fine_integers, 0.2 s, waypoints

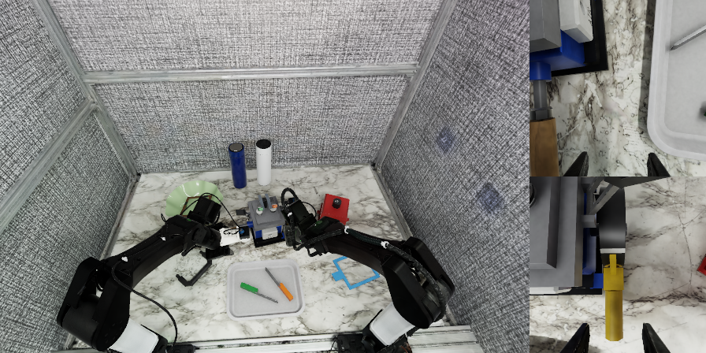R 337 -118 100, 55 9 -83, 17 -98 1, 39. L 292 105 105, 21 -44 -88, -98 -9 -19, 43. Camera -124 6 885, 68 -3 -73, -5 -100 -1
33724,-11835,9997,-29524,-2617,-9046,3899,29199,10545,10507,20879,-19852,6942,4266

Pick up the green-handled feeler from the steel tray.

33736,-11856,9998,-29526,-2608,-9046,3998,26286,9254,9788,18073,-20193,7218,3948
